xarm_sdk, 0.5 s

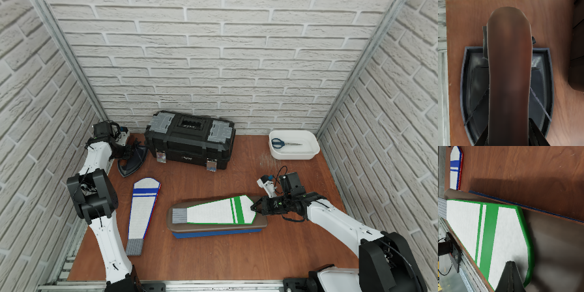R 261 -121 96, 17 71 -68, 24 -70 -67, 0. L 559 448 66, 48 -7 -87, -10 -99 2, 27. Camera -44 44 864, 63 -4 -78, -3 -100 2
right.set_servo_cartesian([260.9, -121.2, 96.3, -135.5, -16.6, 3.0])
right.set_gripper_position(0)
left.set_servo_cartesian([558.6, 448.1, 66.0, 178.8, -29.0, -5.3])
left.set_gripper_position(247)

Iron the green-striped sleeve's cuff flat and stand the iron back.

right.set_servo_cartesian([256.8, -126.6, 86.7, -137.6, -14.9, 3.1])
left.set_servo_cartesian([503.5, 465.5, 140.8, 178.1, -25.5, -3.4])
left.set_gripper_position(0)
